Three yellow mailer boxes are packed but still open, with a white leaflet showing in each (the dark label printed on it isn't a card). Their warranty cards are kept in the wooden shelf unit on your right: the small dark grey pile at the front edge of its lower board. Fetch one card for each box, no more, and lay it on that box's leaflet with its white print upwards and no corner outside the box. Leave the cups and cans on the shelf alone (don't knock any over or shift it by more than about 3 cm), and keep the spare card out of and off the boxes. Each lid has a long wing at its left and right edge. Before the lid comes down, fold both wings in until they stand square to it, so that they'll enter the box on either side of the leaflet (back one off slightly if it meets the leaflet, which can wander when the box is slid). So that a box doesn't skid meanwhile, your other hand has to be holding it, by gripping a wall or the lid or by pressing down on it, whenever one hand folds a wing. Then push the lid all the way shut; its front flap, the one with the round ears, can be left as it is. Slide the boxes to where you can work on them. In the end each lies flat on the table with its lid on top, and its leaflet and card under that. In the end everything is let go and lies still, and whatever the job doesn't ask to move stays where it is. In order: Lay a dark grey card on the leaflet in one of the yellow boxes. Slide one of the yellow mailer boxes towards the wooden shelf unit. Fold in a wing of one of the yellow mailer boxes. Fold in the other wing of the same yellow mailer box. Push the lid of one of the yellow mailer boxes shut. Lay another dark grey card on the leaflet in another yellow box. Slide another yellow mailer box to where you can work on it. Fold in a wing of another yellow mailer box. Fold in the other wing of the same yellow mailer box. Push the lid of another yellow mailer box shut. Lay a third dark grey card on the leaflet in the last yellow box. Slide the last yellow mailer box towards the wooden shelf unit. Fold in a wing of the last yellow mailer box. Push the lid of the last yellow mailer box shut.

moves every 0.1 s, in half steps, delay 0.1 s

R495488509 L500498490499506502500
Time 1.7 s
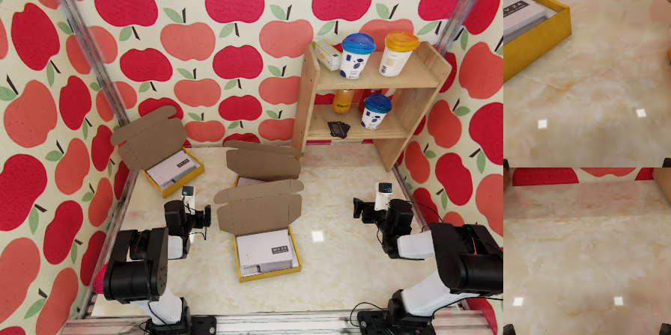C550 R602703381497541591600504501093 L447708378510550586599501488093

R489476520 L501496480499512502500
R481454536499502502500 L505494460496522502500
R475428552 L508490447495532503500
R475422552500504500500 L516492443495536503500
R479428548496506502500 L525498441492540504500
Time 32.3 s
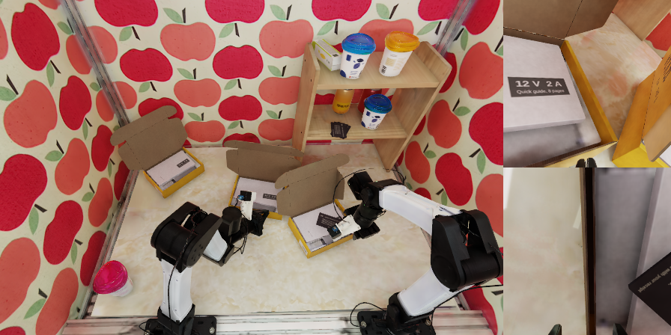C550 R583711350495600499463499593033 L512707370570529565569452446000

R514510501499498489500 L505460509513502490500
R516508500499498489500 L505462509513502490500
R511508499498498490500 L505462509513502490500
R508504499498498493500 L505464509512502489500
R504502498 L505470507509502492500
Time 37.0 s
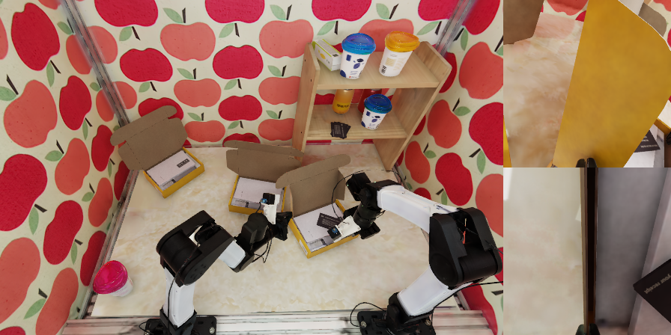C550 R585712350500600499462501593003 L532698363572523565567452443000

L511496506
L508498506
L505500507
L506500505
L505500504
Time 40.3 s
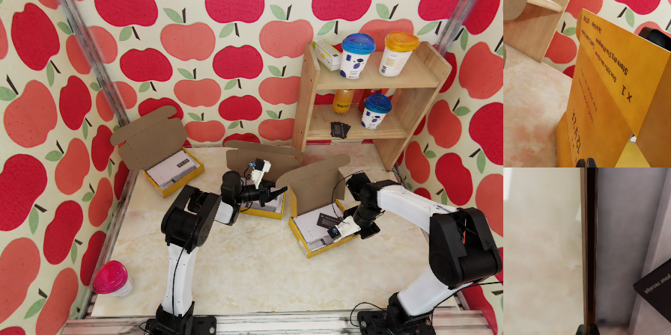C550 R584712350500600499462501593003 L528685380599499516514452413000

L497508495494504501500
L497508495496504502500
L497508497
L496506499
L497504500
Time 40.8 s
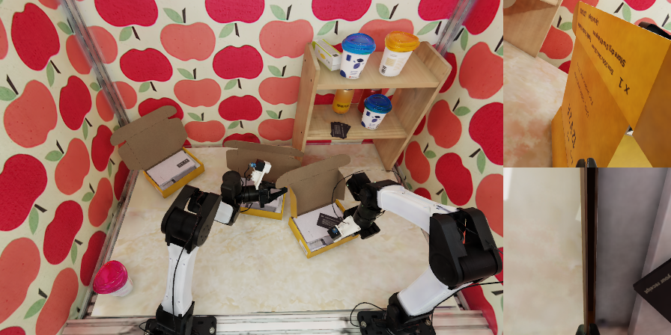C550 R584712350500600499462501593003 L528685379599500513512450414000

hold
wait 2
L509500505
L519500508
L538498508
L549494507
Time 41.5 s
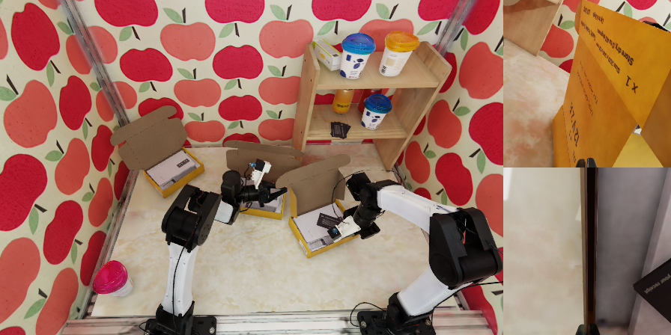C550 R584712350500600499462501593003 L528686380599501513511450414000

L552490484
L547488468
L527490470
L513486477
L506474487504496498500
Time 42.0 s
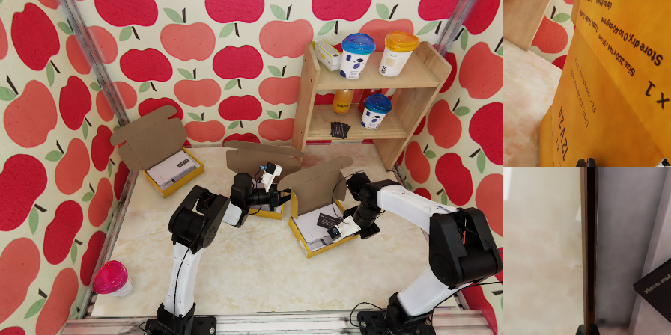C550 R584712350500600499462501593003 L536688376599502511511448415000

L505466491508496496500
R498500506500500500522 L505464491508498496500
R498498512500500500522 L505466488508498496500
R497486523503500500516 L505466488508498496500
R493472546508500499500 L505466488508498496500
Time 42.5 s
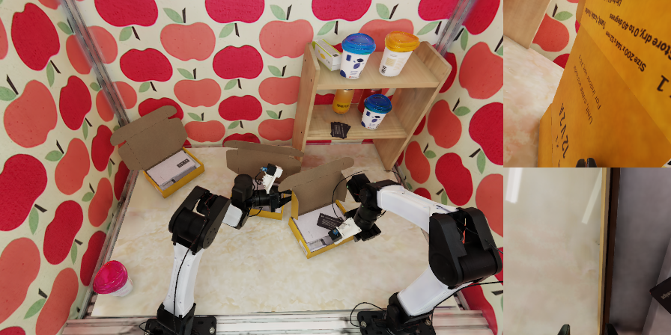C550 R585712347500600495462505592023 L537688376599503512512447416000

R495446553512502502500 L506466487508498496500
R497426554516504503500 L506466487508498496500
R510432557519512505500 L507466485508498496500
R524444562521520509500 L507466485508500496500
R539458576527532514500 L507464485508500496500
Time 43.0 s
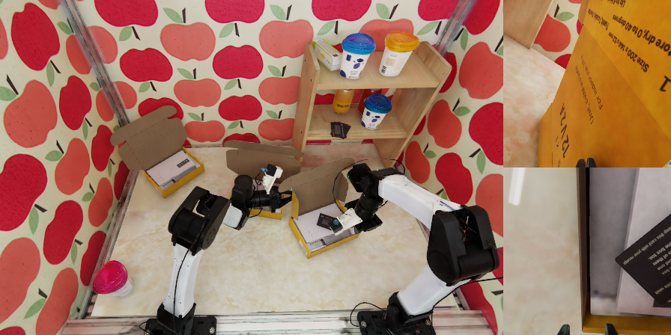C550 R584704351498600494464505593023 L537688375599503513513447416000

R543466590533540519500 L507464485508500496500
R541462601538544520500 L507464485508498496500
R538454611542548521500 L504466485508498496500
R533438620545548521500 L504466485508498496500
R533430620543550520500 L506466487508500496500
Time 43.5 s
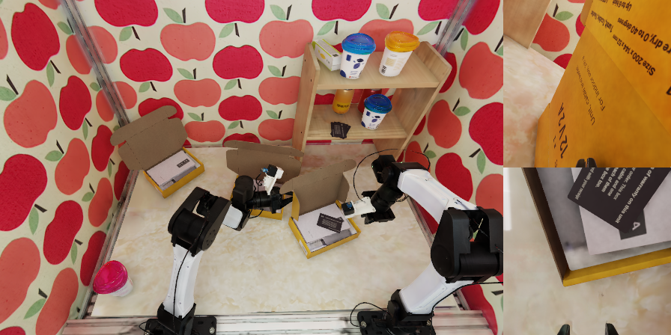C550 R593699359487599502489496599023 L537688374599503513513447416000

R533420618540550520500 L506464487508500496500
R532416612536548519500 L506464487508500496500
R526434594531538515500 L506464487508500496500
R527432584527538514500 L506466484508500496500
R528428580524540515500 L507468482508500496500
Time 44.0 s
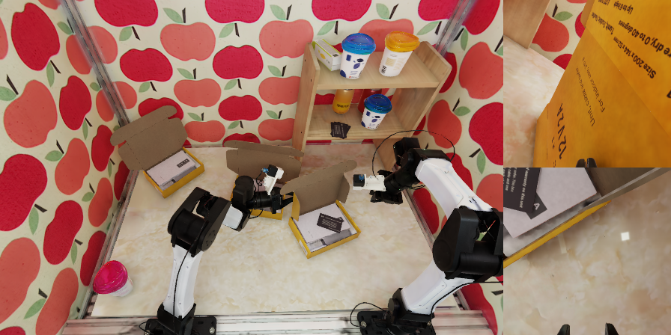C550 R599687372479596520517483597023 L537688374599503513513447416000

R531424582525538513500 L508468481508500496500
R534416585528540513500 L513472469508498496500
R534416582527542514500 L517474457508498496500
R532422578525538513500 L518474456509498495500
R522420580530540517500 L521480450511498496500
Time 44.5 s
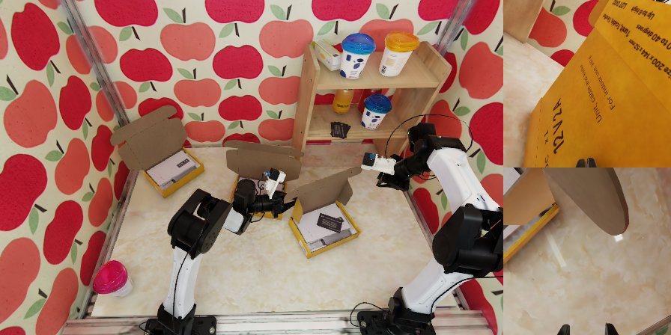C550 R603675380476592531538479590023 L539689369599504512513446417000

R514418581535540521500 L522484445512498495500
R500414582541542526500 L523498441512496502500
R490406588547542528500 L524506442512496507500
R480392590552544528500 L522514451512496517500
R470378587557544529500 L520520457510496529500
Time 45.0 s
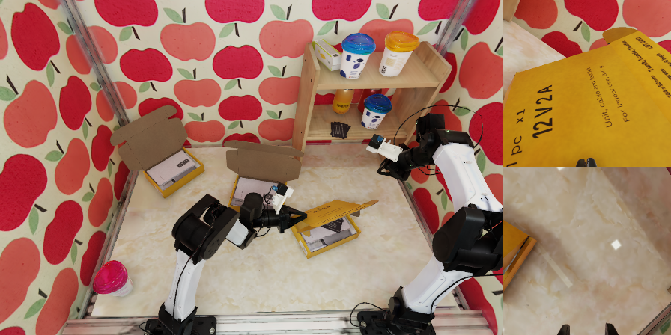C550 R603667387472586543561481577023 L544695358599509511514446417000

R455374583556546530500 L516532461507496539500
R447376581554546532500 L513546462503496547500
R446386582550550531500 L507562467499496551500
R451396582546556530500 L504570473497496554500
R456412585542562527508 L497562482498496550500
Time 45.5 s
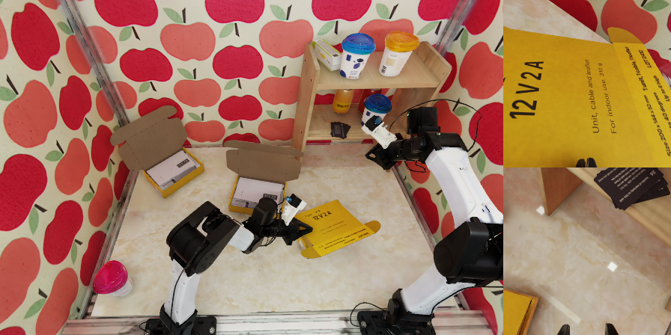C550 R591657394471574561580483558023 L548704350594532510526450417000

R462424588541568526508 L492552488498496543500
R471442592538572523514 L483540489499496533500
R480456597536574522510 L479544485494496529500
R490480606533574522514 L472554480490494528500
R496498608530574520509 L467566478486494530500
